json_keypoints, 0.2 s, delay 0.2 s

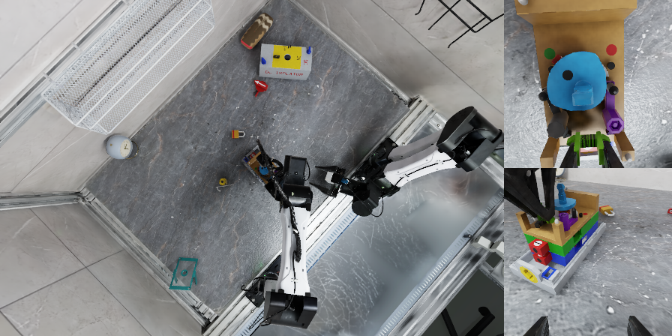R 145 -90 72, 87 37 -32, 39 -92 0, 60. L 246 18 105, 25 -4 -97, -12 -99 1, 19. Camera 289 91 928, 5 -5 -100, -73 -68 0
{"right": {"points": [40.2, -133.9, 110.4, 129.5, -53.1, 71.8, 160.5, -126.9, 72.0]}, "left": {"points": [215.3, 22.8, 220.8, 243.5, -1.9, 105.2, 248.0, 37.0, 104.6]}}

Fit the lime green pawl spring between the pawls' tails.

{"right": {"points": [40.2, -133.9, 110.4, 129.7, -53.3, 71.9, 160.4, -126.7, 72.0]}, "left": {"points": [215.3, 21.4, 209.4, 243.0, -1.0, 93.5, 247.1, 34.0, 93.1]}}
